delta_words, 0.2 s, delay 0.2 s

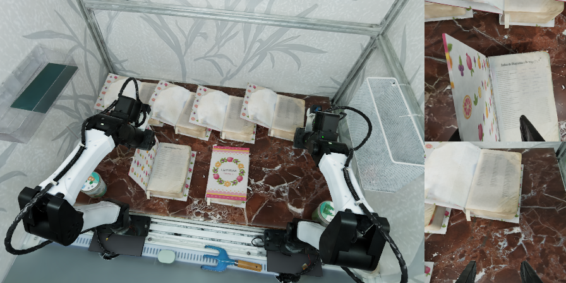R 350 728 493, 9 72 69, 99 0 -13, 44. L -218 733 462, 18 91 39, 97 -8 -24, 45. Camera 918, 2 84 54, 100 -2 0

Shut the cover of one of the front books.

R right 0 tipaway 0 open 1 L right 32 up 4 near 11 tipaway 3 ccw 6 tipleft 17 close 1
